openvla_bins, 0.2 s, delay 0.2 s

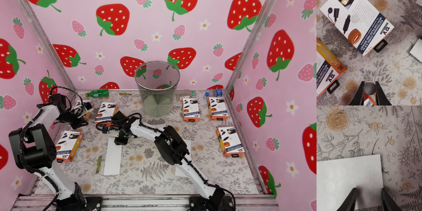R -237 207 953, -49 52 70, 7 -77 63, 41. L -420 99 925, 31 33 89, 67 59 -45, 18. Camera 885, 0 -63 -77

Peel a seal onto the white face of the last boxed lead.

129 129 127 127 129 127 112 107 103 152 133 116 114 36
